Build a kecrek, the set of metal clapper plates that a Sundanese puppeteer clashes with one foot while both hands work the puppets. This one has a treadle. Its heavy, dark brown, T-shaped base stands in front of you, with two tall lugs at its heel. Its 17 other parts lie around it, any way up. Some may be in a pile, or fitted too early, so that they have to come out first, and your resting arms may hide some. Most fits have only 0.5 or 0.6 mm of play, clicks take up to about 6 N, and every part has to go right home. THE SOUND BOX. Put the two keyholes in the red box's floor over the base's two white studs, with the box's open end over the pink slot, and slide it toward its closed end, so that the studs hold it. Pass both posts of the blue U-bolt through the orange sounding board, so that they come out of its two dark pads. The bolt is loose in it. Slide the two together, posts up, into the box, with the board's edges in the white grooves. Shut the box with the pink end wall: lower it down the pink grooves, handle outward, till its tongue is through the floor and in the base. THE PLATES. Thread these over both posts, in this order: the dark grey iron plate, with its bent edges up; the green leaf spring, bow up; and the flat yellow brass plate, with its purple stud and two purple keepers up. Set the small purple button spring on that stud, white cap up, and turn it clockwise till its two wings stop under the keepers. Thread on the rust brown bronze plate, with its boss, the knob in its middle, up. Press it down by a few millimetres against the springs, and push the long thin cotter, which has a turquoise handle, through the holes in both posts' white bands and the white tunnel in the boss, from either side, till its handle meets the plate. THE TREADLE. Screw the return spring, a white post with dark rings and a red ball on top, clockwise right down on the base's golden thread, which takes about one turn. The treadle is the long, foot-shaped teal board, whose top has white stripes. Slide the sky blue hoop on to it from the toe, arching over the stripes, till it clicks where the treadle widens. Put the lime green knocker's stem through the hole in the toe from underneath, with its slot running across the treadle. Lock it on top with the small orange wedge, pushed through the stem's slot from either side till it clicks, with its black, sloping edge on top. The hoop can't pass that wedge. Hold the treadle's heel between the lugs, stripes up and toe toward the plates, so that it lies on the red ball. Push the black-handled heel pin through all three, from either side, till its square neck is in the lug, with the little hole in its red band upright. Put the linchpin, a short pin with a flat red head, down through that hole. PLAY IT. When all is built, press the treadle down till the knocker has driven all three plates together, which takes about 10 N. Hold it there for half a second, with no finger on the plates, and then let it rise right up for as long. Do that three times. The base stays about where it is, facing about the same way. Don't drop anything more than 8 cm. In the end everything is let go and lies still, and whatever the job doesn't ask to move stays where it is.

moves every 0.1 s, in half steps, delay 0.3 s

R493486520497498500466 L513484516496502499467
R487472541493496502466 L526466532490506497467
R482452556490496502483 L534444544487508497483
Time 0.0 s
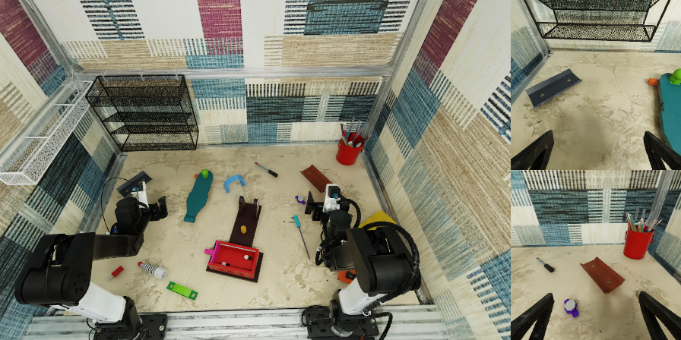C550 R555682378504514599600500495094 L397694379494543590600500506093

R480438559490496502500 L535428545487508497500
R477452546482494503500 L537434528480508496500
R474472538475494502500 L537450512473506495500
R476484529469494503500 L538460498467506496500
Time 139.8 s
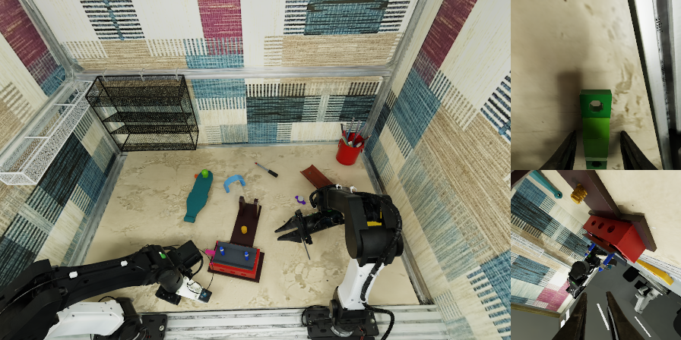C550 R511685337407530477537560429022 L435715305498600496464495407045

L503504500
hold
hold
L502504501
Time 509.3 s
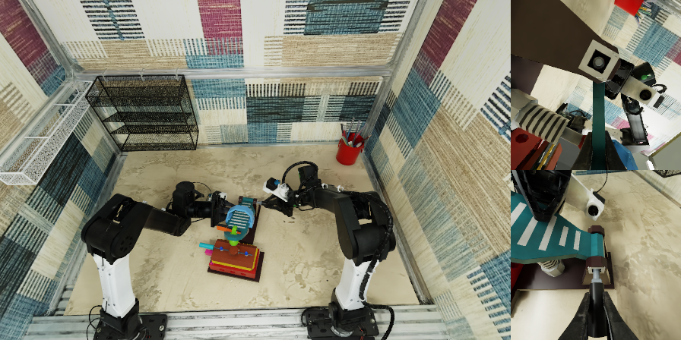C550 R503695374418553519522498598015 L483686360600508505505412547010

R496498499 L499500502
R493500496
R490500497497500503490
R487500497492500504490
R486500498497500503490
R483500499500500503490
R480500499506500502490
R477500499510500501490
R479498501504500501490
R479498501499500502490
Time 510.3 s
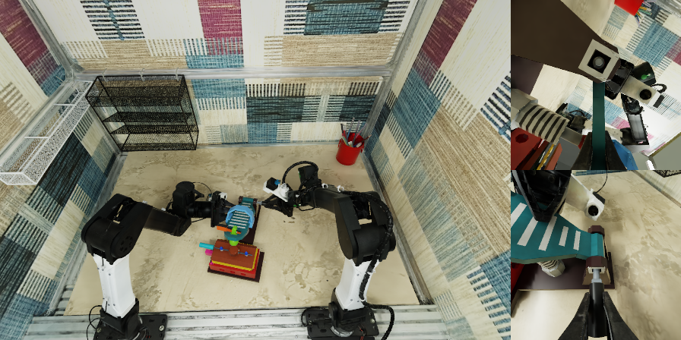C550 R503695374417553519522498598015 L483685360600508505505412547010

R479498501496500502490
R476498501494498501490
R474498499497498500490
R473498501500498500490
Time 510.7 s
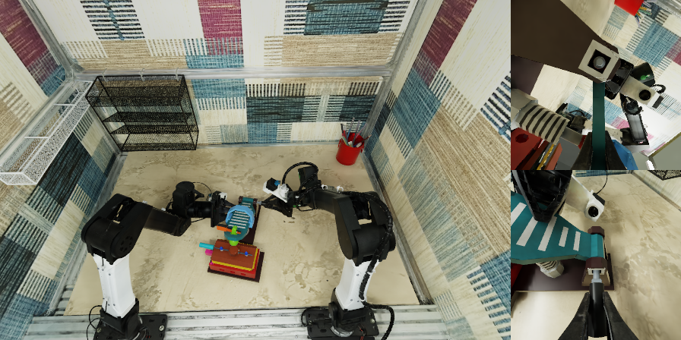C550 R502695374417552520522497598015 L483686360600508505505412547010

R473498501506498499490
R470496501508498499490
R469496503506498499490
R468496504502498501490
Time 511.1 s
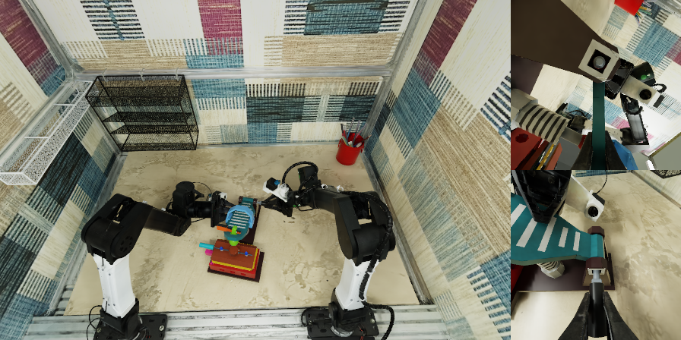C550 R502695374417552520522498598015 L483685360600508505505412547010

R470498501499498502490
R469498500495498503490
R470496501500498503490
R470496501504496501490
R473496501504496501490
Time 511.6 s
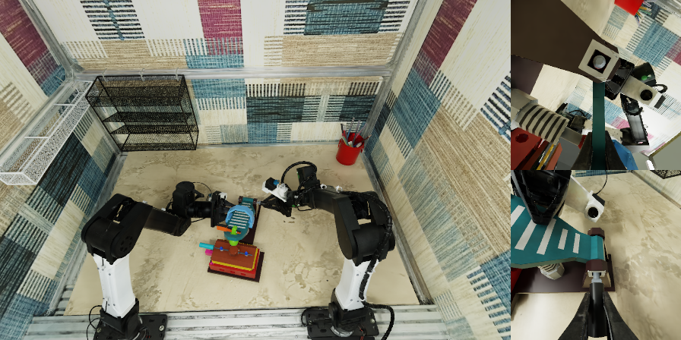C550 R502695374417553520522498597015 L483685360600508505505412547010

R473494501504496501490
R473496501
R473496501
R473496501
R476496501
R483496499
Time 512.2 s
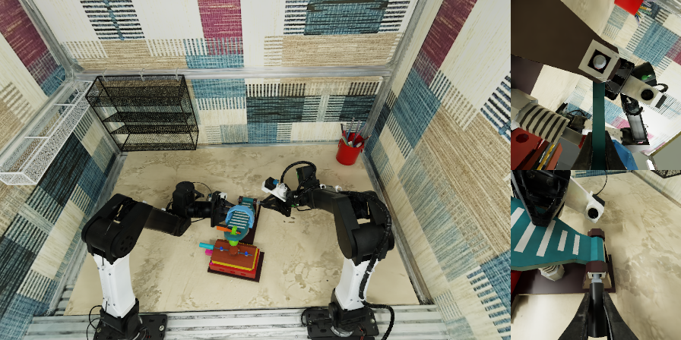C550 R501695374417552519522499597015 L483686360600508505505412547010

R491496498
R494496498
R494496498
R494496498
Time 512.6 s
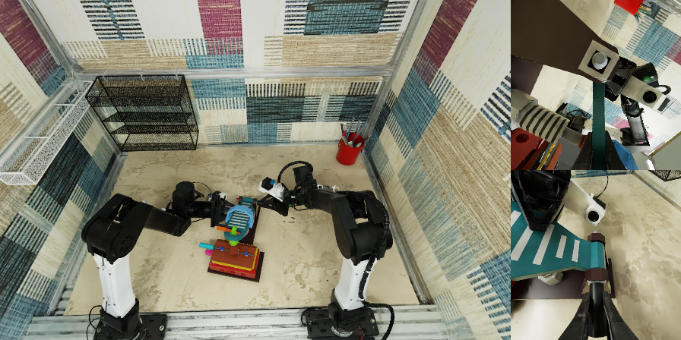C550 R499695375417552520522497598015 L483686360600508505505412547010

R494496498
R494496498
R494496498
R494496498
R494496498
R494496498
R494496498
R494496498502498501514 L499500502500500500515
R494496498502498501508 L500500500500500500515
R497496497502500501506 L500502500500500500513
R515508504498506496500 L498508499493500502500
R513508503497506497500 L498510499492500504500
R513508503497506497500 L498510499492500504500
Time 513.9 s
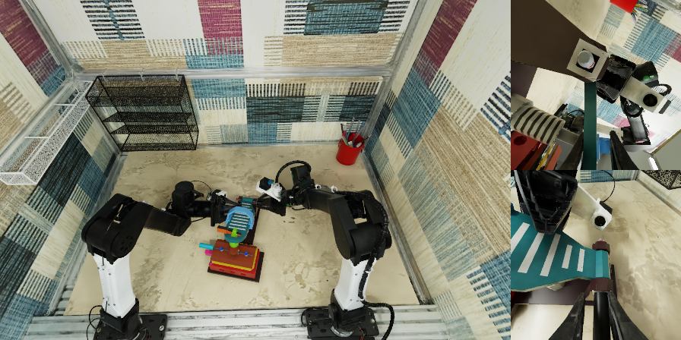C550 R496693374415550518519496598025 L483684361600507505504410543024

R513508503497506497500 L498510499492500504500
R538498498498506496500 L469506497492500504500
R564488496497508495500 L440504497492500504500
R570486494497508495500 L433502493492500504500
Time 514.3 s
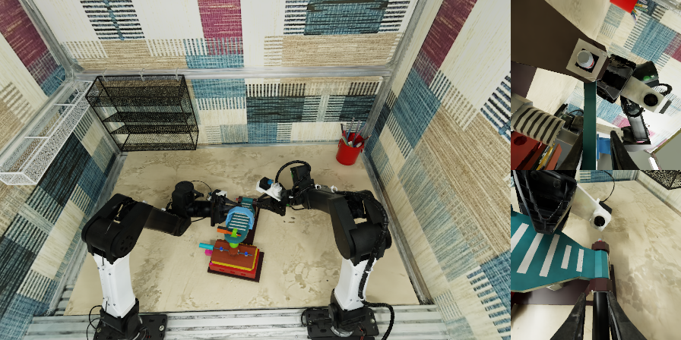C550 R496693374415550518519497598024 L483684360600507505504410543025

R556492495496508492500 L419502495496494505500
R537506499499506489500 L413504498502492507500
R527516505500506487500 L418506499505490507500
R525516511503508487500 L425520508508484515500
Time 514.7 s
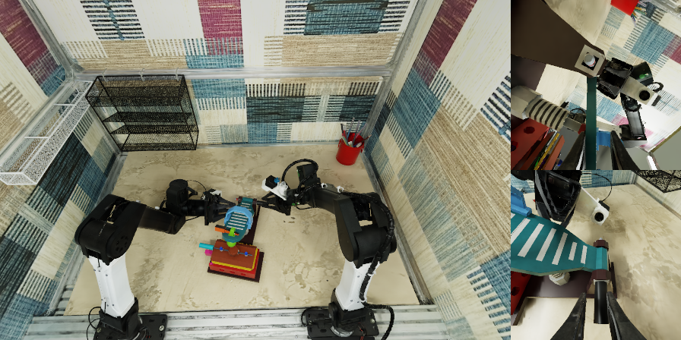C550 R501690373414548517519499598023 L476684361600508505505411544025

R526516516504510485500 L440542507510482522500
R526516519506512484500 L444556514511478530500
R523516516504510485500 L444562521513472537500
R520514517504510485500 L438566524514472543512
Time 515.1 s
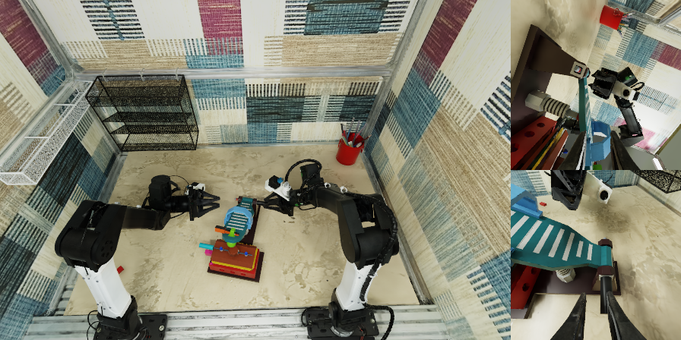C550 R502689371413547515517502598023 L464681366599509514504406534025

R517510514505508488500 L437564523516474547512
R509506511504506493500 L432566519514476548506
R505502507 L430564515515480551500
L427562507512484554500
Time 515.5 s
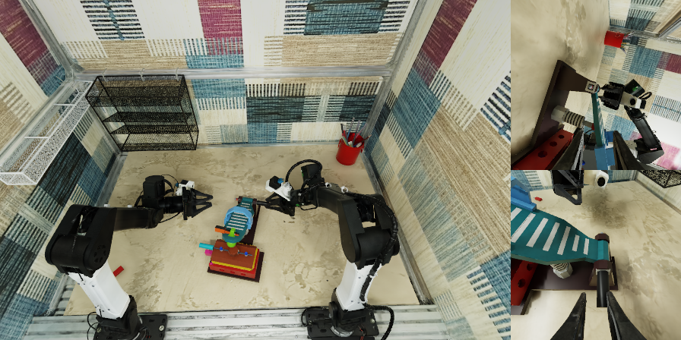C550 R504691372415550517520500598023 L456686370594522527515404524033

L423560501512488557500
L420560493508492559500
L419560485507494560500
L420562475501498561500
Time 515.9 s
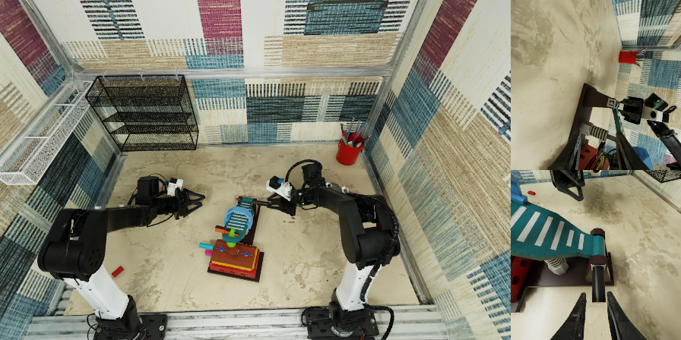C550 R505691373417553519521498598023 L446692374584538539535407514036

L419560466498502561500
L417556459496506561500
L415554452493510562500
L416550445488512561500
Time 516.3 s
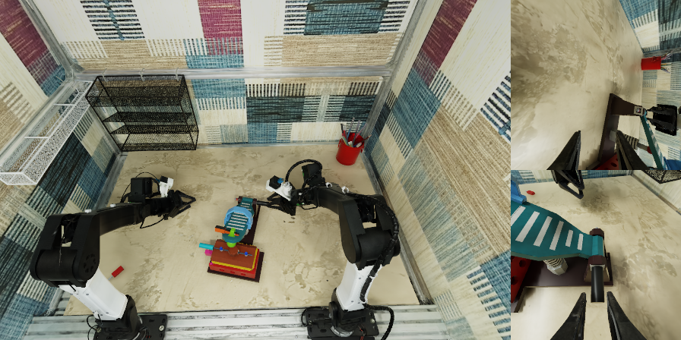C550 R505691373417552520522497598023 L435697375570555546558419507036

L416548438486516561500
L418544429483520558500
L419540422480522559500
L421536416477524556500
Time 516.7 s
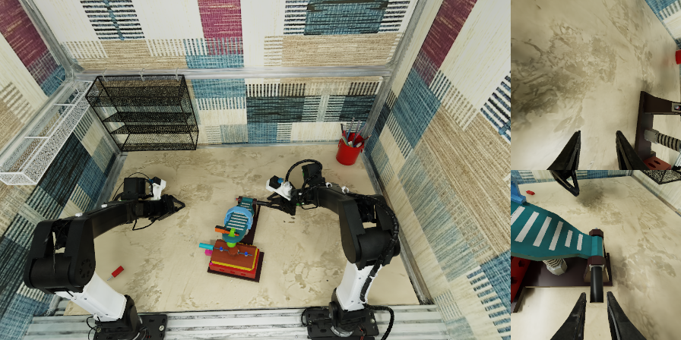C550 R505691373417552520522497598023 L424701372554571545579438502036

L422532412474526554500
L426528407471530551500
L427524403466532550500
L431518398463534547500
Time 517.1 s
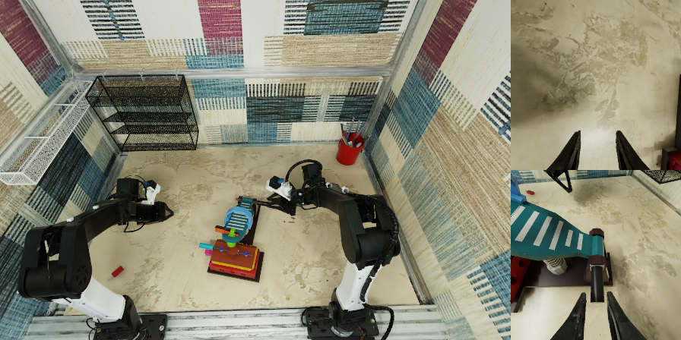C550 R505691373417552520522497598023 L413703365538584539592462494036

L432514394460534545500
L434510388458536541500
L437506385457536539500
L441500383455538535500
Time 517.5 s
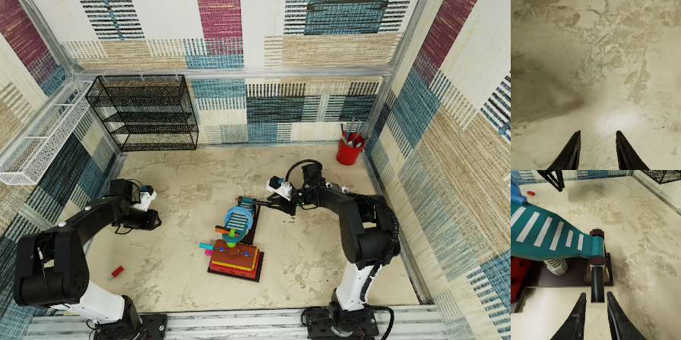C550 R505691373417552520522498598023 L403704358524593530597481483036

L444496383452540533500
L448492381449540530500
L449490380447542529500
L453490378448540525500
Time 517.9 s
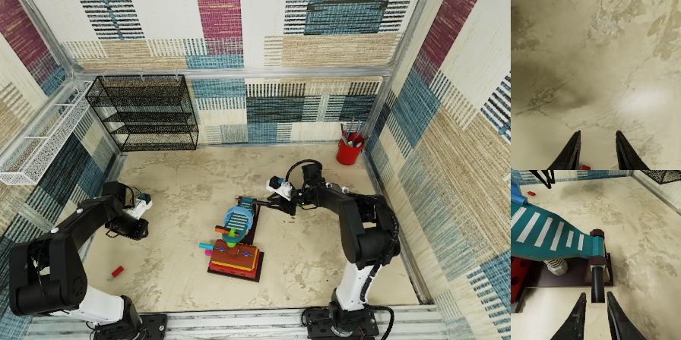C550 R505691373417552519521498598023 L393702347507599514594498466036

L457492383449538520500
L466496397453530516500
L476512410458522509500
L486524420464516506500
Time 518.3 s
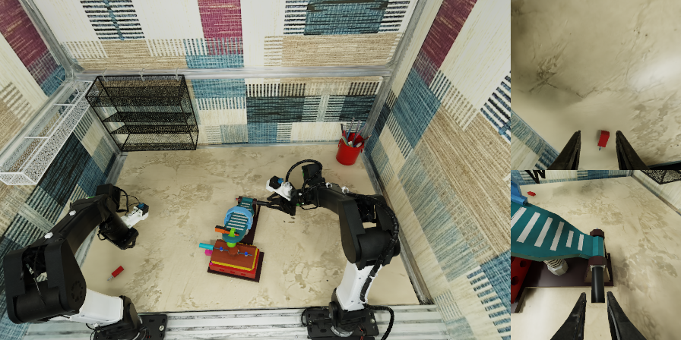C550 R505691373417552519521498598023 L385700337494600500585505448036

L489532426466510503500
L494534430470506501500
L494532438473504501500
L496530439473504501500
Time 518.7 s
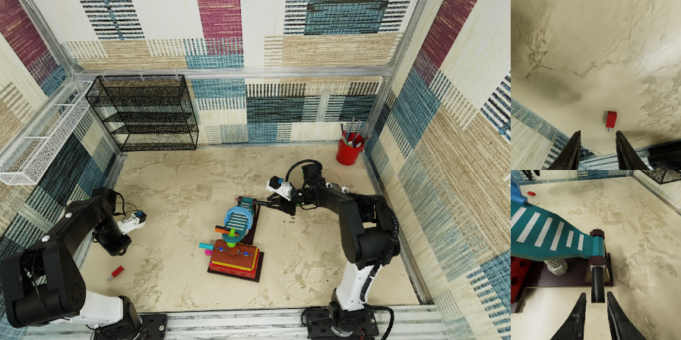C550 R505691373417552519521498598023 L381699332488599493579505439036

L497530441474504499500
L497532441473502498500
L499530439473502498500
L501526443473500498500
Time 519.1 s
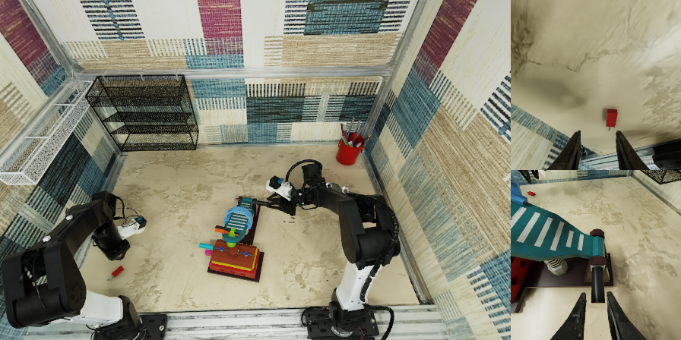C550 R505691373417552519521498598023 L380702329486598490577505436036

L505522444476500498500
L506520445476498498500
L506518445476498498500
L506516445474498497500
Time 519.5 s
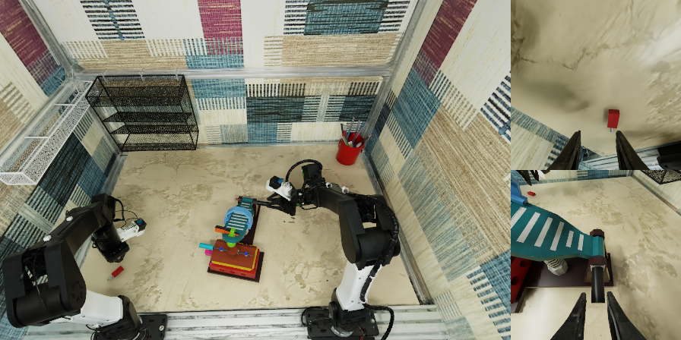C550 R505691373417552519521498598023 L378703328484598489575504434036

L508516447474498497500
L508514450477498496500
L506508461483498496500
L505502475490498499500
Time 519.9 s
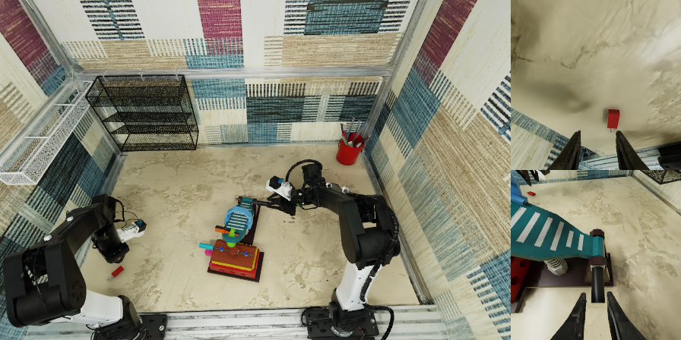C550 R505691373417552519521498598023 L378704327484598487575503434036

L503500490
L503500497
hold
hold
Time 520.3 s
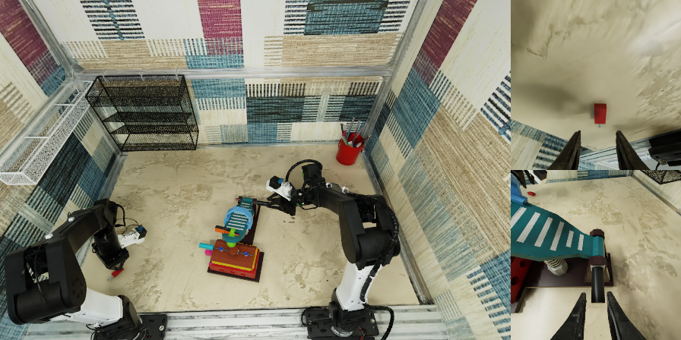C550 R505691373417552519521498598023 L379706322485597479575497434036

hold
hold
L498514499
L495526496
L494532495
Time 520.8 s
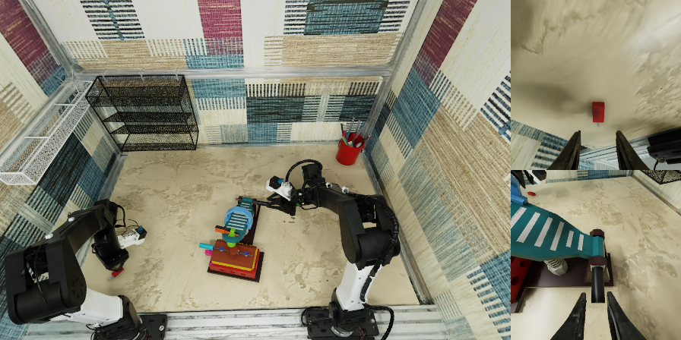C550 R505691373417552519521498598023 L379706321485596478576497435036

L492526504
L489520509
L488518511
L489518509
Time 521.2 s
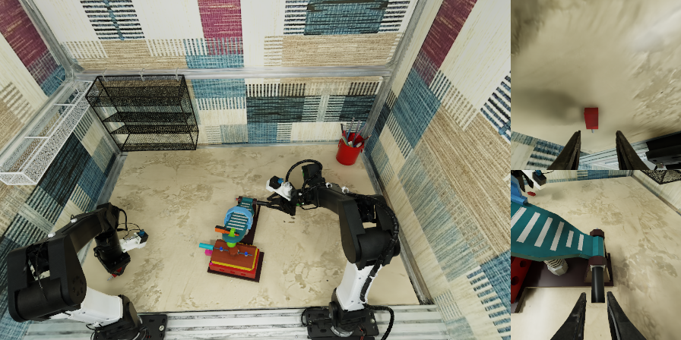C550 R505691373417552519521498598023 L379709319486596476576495435036

L489518507
L489518507
L491514508
L492510509
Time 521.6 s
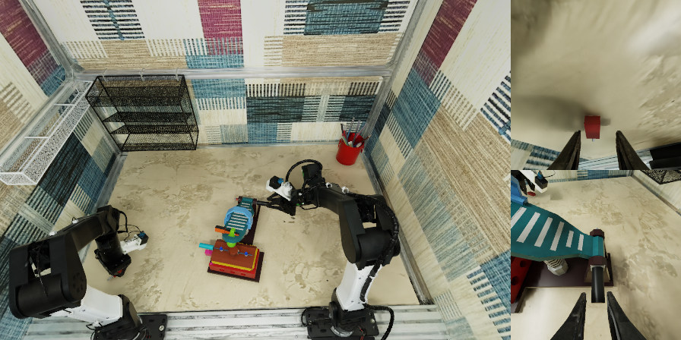C550 R505691373417552519521498598023 L379712319486596476576496436036

L492504509
L494502508
L495502506
L495502506502502501464
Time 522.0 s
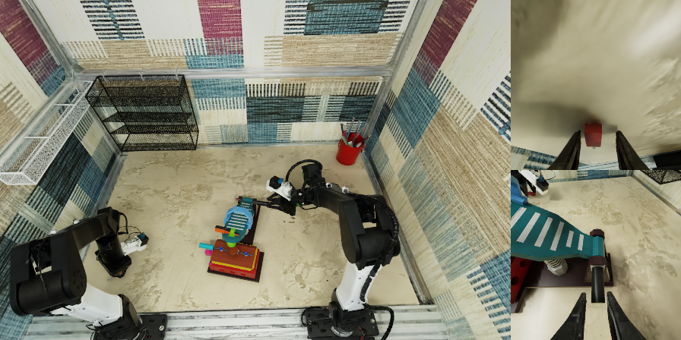C550 R505691373417552519521498598023 L378714319486596477577496436036

L496502505500502500464
L497500503500502500486
L497500503500502500486
L497500503500500500486
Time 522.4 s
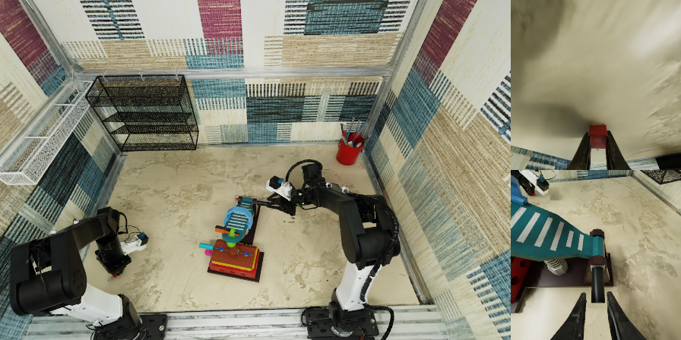C550 R505691373417552519521498598023 L378714319485596478576497435015

hold
hold
hold
hold
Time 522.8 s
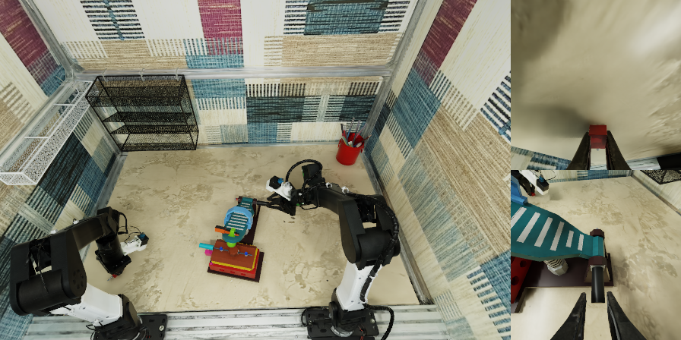C550 R505691373417552519521498598023 L378714319485596477576496435015

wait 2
L502466504
L503430505503502500490
L522422526507506488490
L541426542512512479490
L556446542510514472490
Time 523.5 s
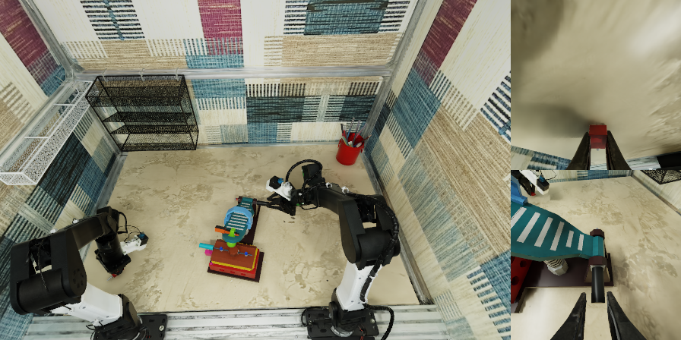C550 R505691373417552519521498598023 L378714319485596477576496435015

L571466546508518465490
L579478553509520461490
L576486553509520461490
L579486555512520461490
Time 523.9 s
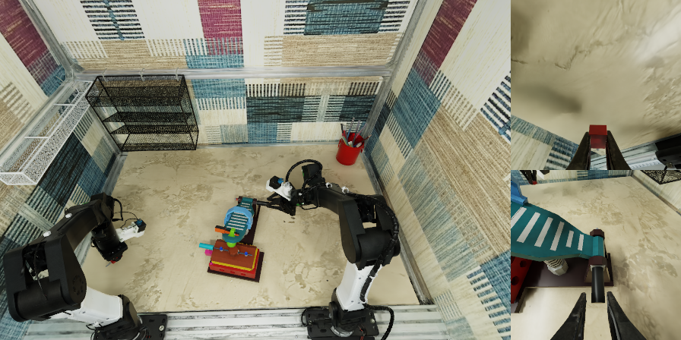C550 R505691373417552519521498598023 L379703328489598485573498432015

L582482561512520461490
L581480559514520462490
L585478560515520460490
L588476557515522460490
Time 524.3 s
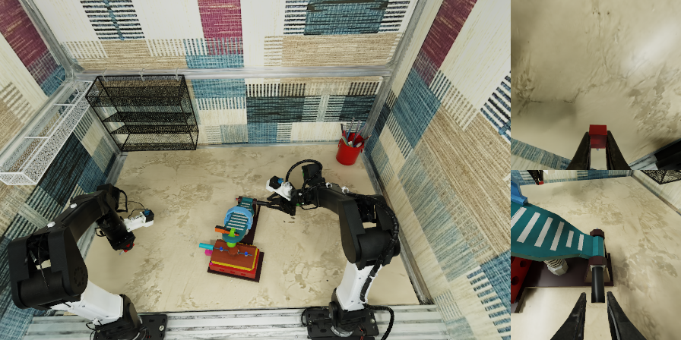C550 R505691373417552519521498598023 L388702338503600491566491425015

L584474555515520460490
L588472557515522460490
L592470556516522459490
L589468553516522462490
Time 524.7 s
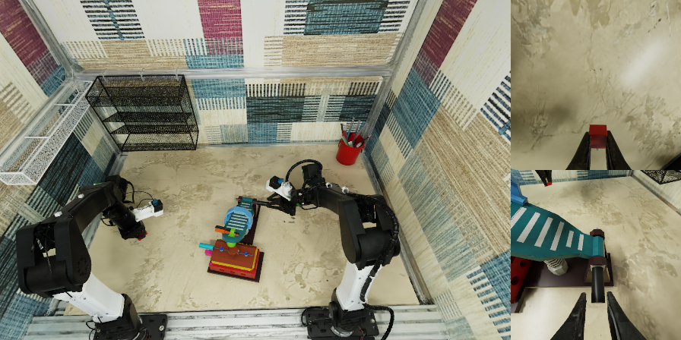C550 R505691373417552519521498598023 L397701347517598496557486419015

L594466550516522459490
L596462551517522457490
L592462546516522459490
L596458544515522457490
